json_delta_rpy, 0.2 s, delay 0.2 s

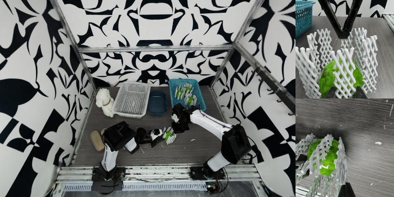R 231 -131 95, -6 18 -98, 18 -97 -19, 2. L 211 -43 55, 18 -96 -22, -98 -19 0, 23. Camera -127 63 907, 63 0 -78, -1 -100 0

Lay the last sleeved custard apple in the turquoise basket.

{"right": {"position": {"x": 0.2, "y": -0.2, "z": 0.6}, "rotation": {"roll": -0.4, "pitch": -0.1, "yaw": 0.0}, "grip": 0.00}, "left": {"position": {"x": -3.2, "y": 10.5, "z": 2.3}, "rotation": {"roll": 0.3, "pitch": 0.1, "yaw": -0.1}, "grip": 0.37}}
